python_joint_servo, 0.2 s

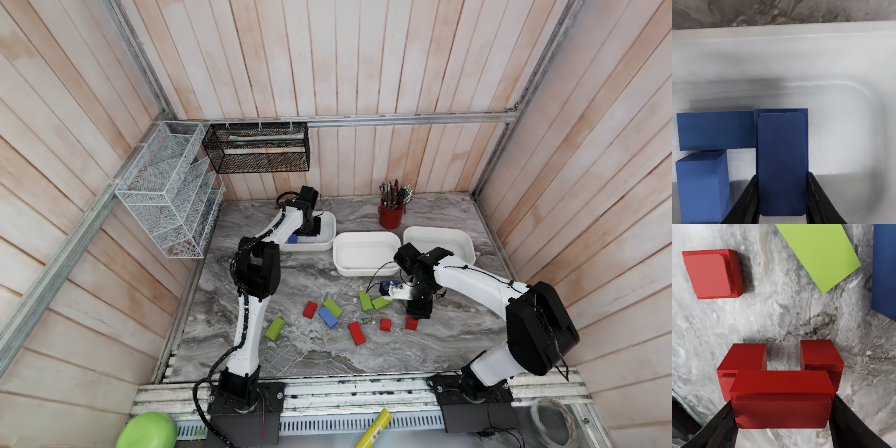R joints 29 88 57 -61 1 -43, 211 -187 72, -3 -2 -100, 96 -28 -2, 63. L joints -18 138 119 -49 -5 -13, 535 147 50, 37 -3 -93, -7 -100 1, 31. Camera -121 48 897, 63 0 -78, -3 -100 -2
right.servo_j([0.515, 1.531, 0.994, -1.066, 0.017, -0.758])
right.gripper.move(0.063)
left.servo_j([-0.310, 2.414, 2.079, -0.860, -0.083, -0.227])
left.gripper.move(0.031)

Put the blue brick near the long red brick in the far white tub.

right.gripper.move(0.022)
left.servo_j([-0.313, 2.436, 2.054, -0.785, -0.119, -0.260])
left.gripper.move(0.000)
